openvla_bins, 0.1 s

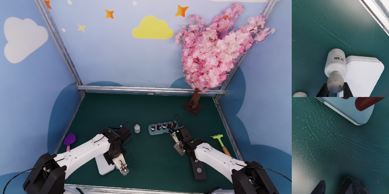R 222 286 825, 11 22 97, 76 -65 7, 38. L -160 348 740, -4 71 70, -78 41 -47, 22. Camera 860, 0 -68 -73

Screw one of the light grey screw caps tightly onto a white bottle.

136 132 123 116 127 126 106 128 128 129 127 128 128 0
